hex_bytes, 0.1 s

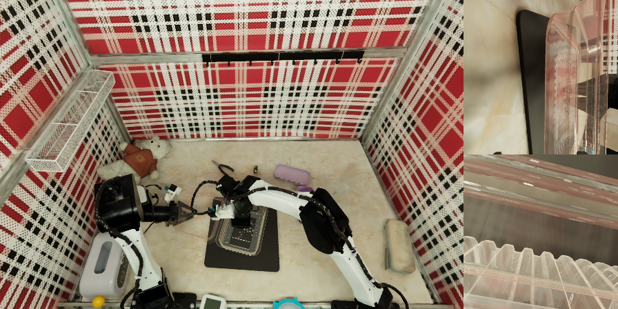R 2 873 424, -11 99 2, 5 -1 100, 17. L -176 850 452, 91 39 17, 41 -91 -11, 48. Camera 899, -2 75 66, 100 3 0

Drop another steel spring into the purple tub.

8008007F9800800800CFD8008008008008008007E3
